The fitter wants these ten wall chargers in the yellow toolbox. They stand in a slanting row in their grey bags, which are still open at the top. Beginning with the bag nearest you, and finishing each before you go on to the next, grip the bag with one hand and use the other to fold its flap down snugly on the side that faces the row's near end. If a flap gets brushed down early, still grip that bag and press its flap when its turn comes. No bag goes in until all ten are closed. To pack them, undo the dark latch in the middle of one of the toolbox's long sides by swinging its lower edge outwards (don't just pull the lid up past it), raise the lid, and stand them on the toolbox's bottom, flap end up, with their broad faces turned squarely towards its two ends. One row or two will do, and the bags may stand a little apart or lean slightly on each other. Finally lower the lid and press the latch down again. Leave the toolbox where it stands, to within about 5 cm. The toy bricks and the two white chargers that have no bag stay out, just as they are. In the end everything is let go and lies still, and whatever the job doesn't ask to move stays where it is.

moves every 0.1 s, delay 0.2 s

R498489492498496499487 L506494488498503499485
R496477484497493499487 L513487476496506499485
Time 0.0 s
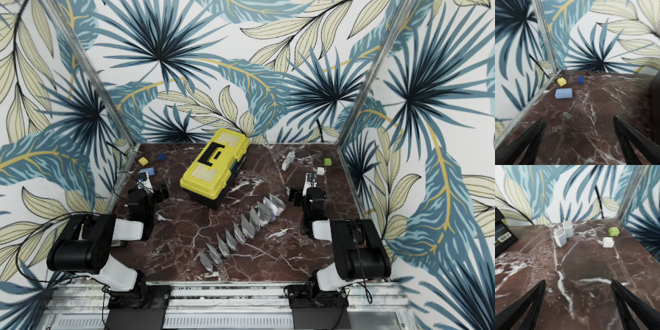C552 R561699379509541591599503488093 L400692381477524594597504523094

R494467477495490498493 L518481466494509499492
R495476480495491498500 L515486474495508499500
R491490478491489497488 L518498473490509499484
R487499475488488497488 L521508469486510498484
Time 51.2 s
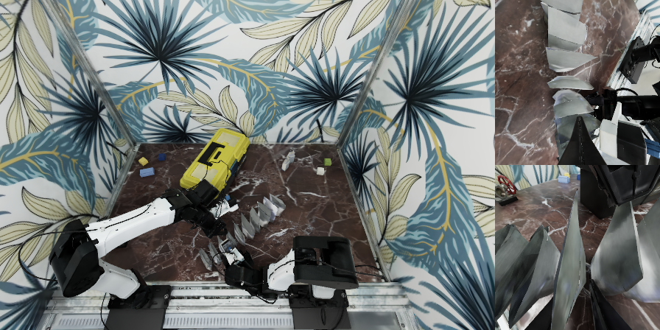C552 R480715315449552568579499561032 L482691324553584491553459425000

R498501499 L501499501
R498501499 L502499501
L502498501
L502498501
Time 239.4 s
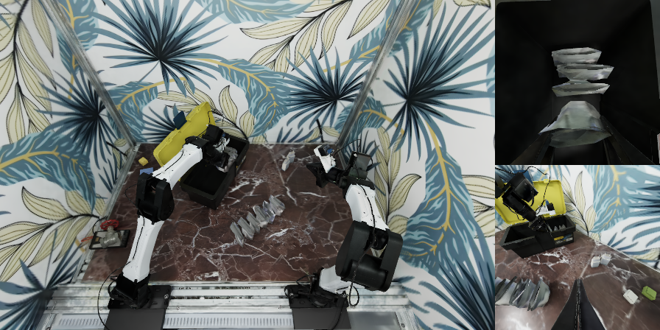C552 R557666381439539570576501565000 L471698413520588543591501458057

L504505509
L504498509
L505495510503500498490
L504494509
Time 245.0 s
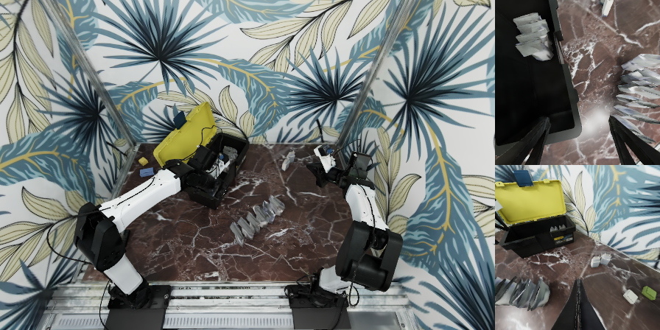C552 R557666381439539570576501565000 L474679366530587539580499440082

L504496457502506500500
L503494466503504500500
L501495465502504500500
L500498463502504501500
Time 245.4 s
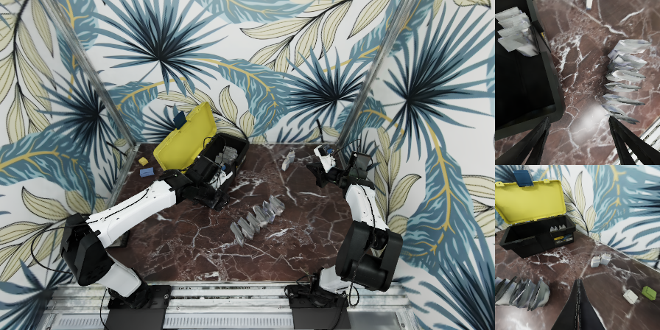C552 R557666381439539570576501565000 L476679354534587537575499434082

L500500455501505502500
L499499464502503502500
L497503466502503501500
L497510466501502502500
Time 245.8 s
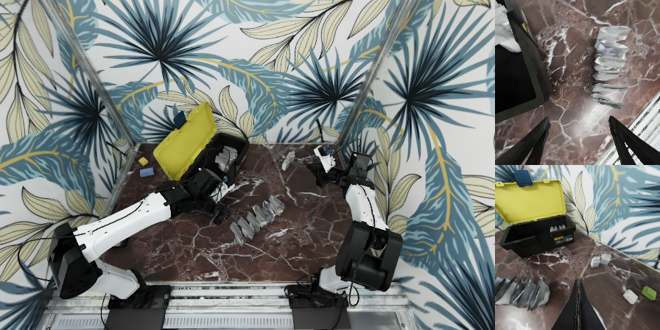C552 R557666381439539570576501565000 L478679341536587534570499429082

L498515460501503502500
L499508472
L499510478503501499500
L500512483503501498500
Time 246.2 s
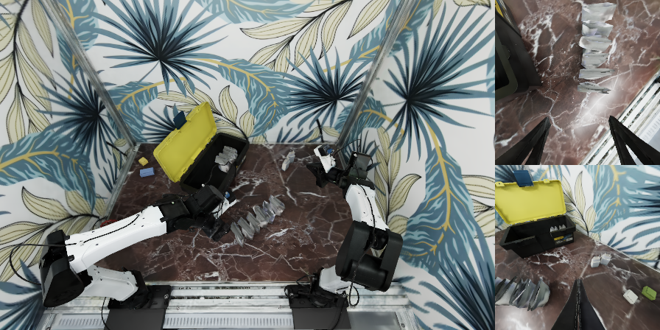C552 R557666381439539570576501565000 L478684327535589529566499425082

L501516480503502499500
L503513483503501498500
L503507489504500497500
L504505497505499497500
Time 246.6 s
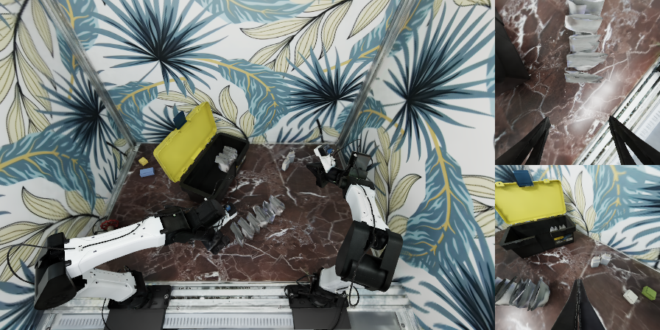C552 R557666381439539570576501565000 L478689321534590527564499423082

L505504501505499497500
L506504504505499497500
L505506503504500498500
L505509503504500499500
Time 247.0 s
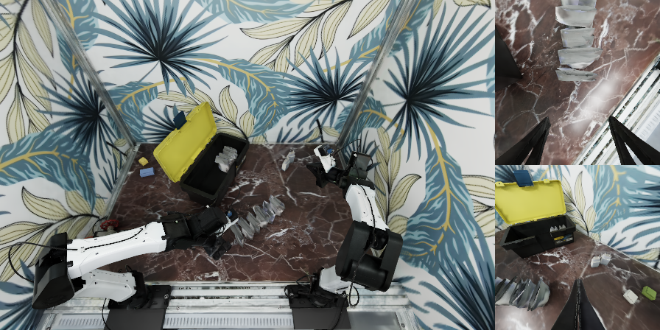C552 R557666381439539570576501565000 L479691319536589527564498423082

L504510502503500500500
L504510502503500500500
L503507502503500500500
L501505501503500500500
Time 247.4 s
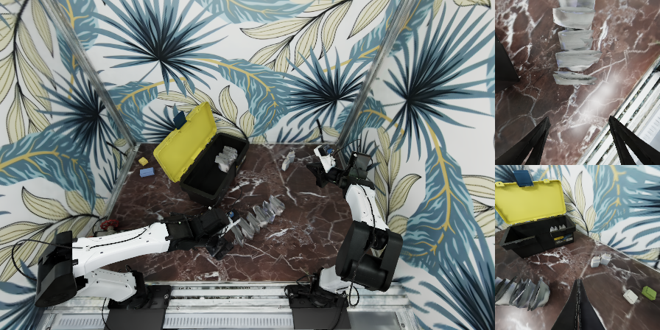C552 R557666381439539570576501565000 L481693320536589528563498423082

L500503501503500500500
L499502501503500500500
L498503501503500500500
L498502500
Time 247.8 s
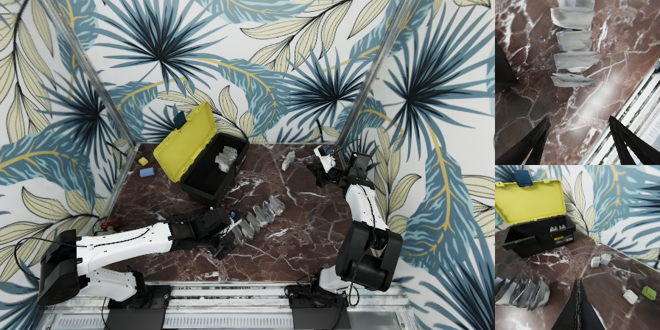C552 R557666381439539570576501565000 L482694320537589528563498423082

hold
L500497501
L501496501
L500496500
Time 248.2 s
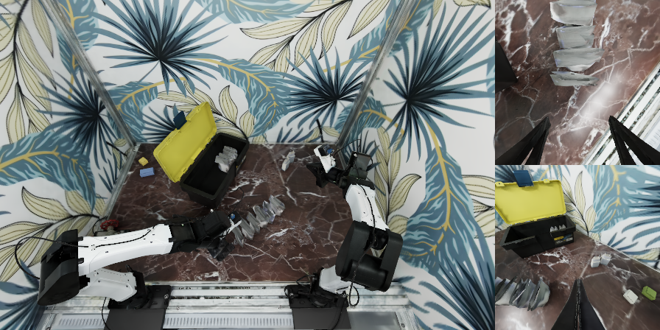C552 R557666381439539570576501565000 L481696320536589529563500423082

L500497500
hold
hold
hold
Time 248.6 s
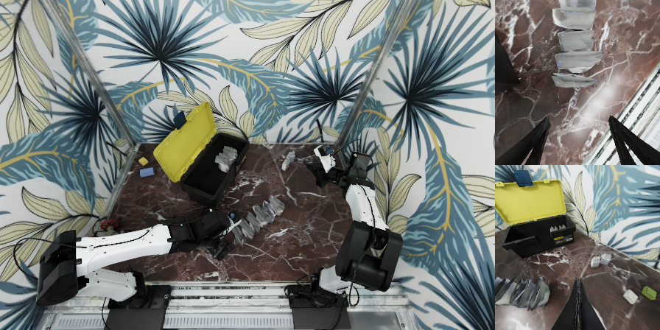C552 R557666381439539570576501565000 L482695320537588530563500423082

hold
L506510509500506500500
L512518516500511500500
L515522518499513501500
L517524516499510501500
L519518512499507499500
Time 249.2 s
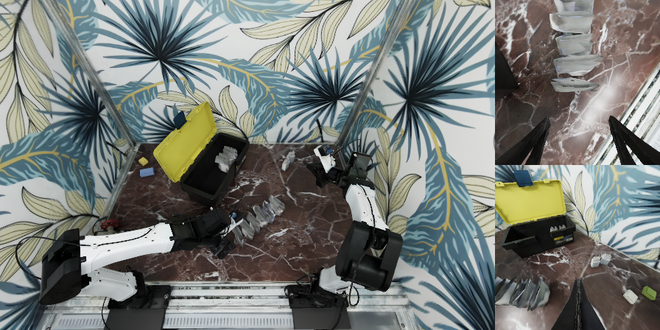C552 R557666381439539570576501565000 L483697323538588529560501420082

L521511511500505497500
L519508511500503497500
L517504511500502497500
L516503511500501497500
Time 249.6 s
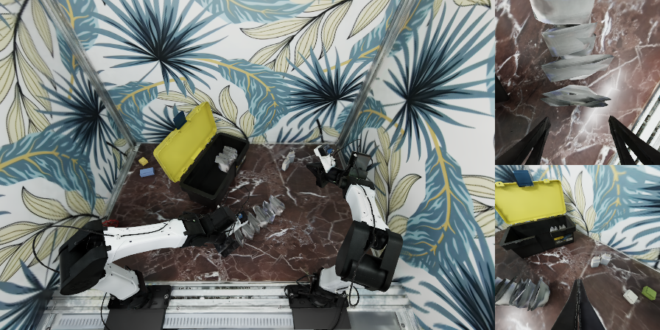C552 R557666381439539570576501565000 L486704325537589526555502416082

L514503510
L513504509
L512505509
L511504509
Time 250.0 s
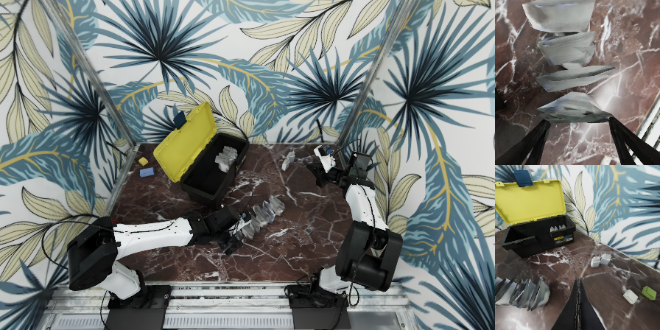C552 R557666381439539570576501565000 L489706327538589527554502416082

L509503507
L508500506
L507500505
L506500505
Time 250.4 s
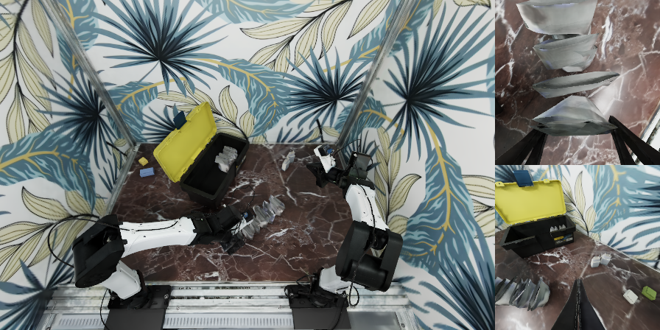C552 R557666381439539570576501565000 L491707328538589527554502416082

L506500505
L505500504
L503500502
hold
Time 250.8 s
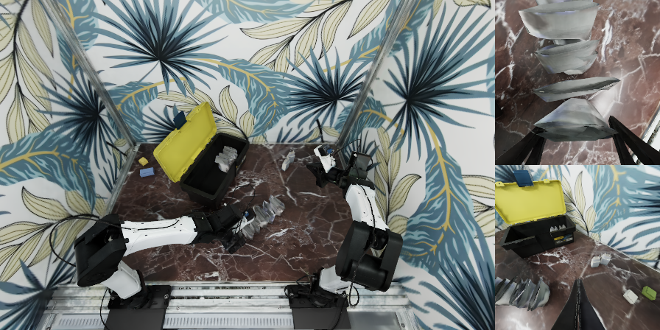C552 R557666381439539570576501565000 L492707329539588526554501416082

hold
hold
L500501500500500500460
L500500500500500500460
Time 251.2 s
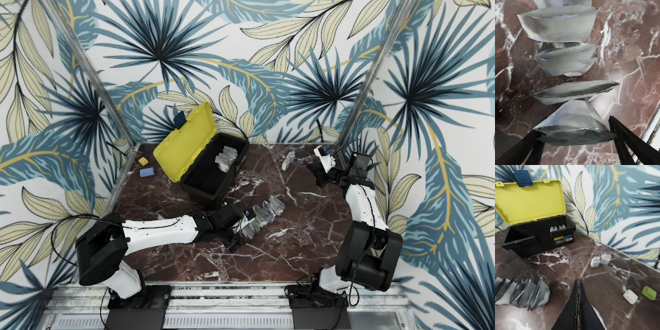C552 R557666381439539570576501565000 L493707329540588526554500416082

L500500500500500500476
L499500500500500500484
L500500500500500500484
L500500500500500500484
